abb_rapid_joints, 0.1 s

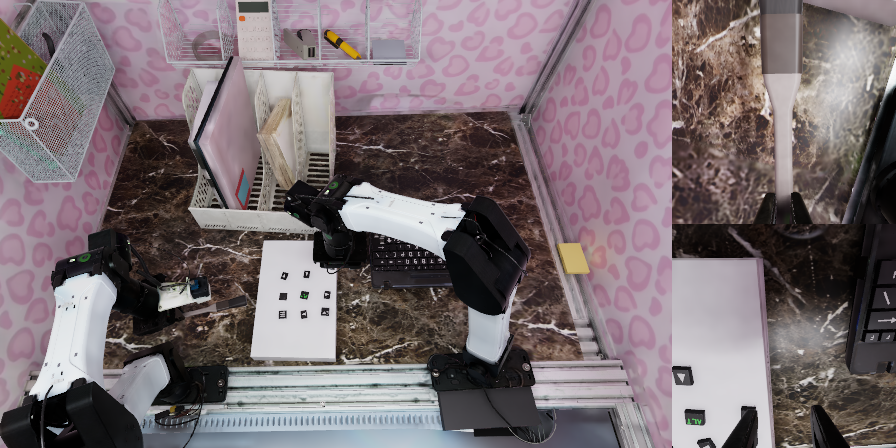R joints 52 106 83 -67 1 56, 211 -37 95, 0 -2 -100, -6 -100 2, 33. L joints 17 55 38 -74 15 96, 122 293 92, 4 -26 -96, -98 -20 1, 10. Camera -137 -27 875, 50 0 -87, -4 -100 -2
T_ROB_R: MoveAbsJ [51.9,106.4,82.7,-66.8,1.2,55.5], vmax, fine, tool0;
T_ROB_R: g_MoveTo 32.7;
T_ROB_L: MoveAbsJ [17.2,55.2,37.8,-74.4,15.3,95.7], vmax, fine, tool0;
T_ROB_L: g_MoveTo 9.7;

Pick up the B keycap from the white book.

T_ROB_R: MoveAbsJ [56.2,110.1,88.6,-69.3,0.6,61.9], vmax, fine, tool0;
T_ROB_R: g_MoveTo 34.0;
T_ROB_L: g_MoveTo 0.0;
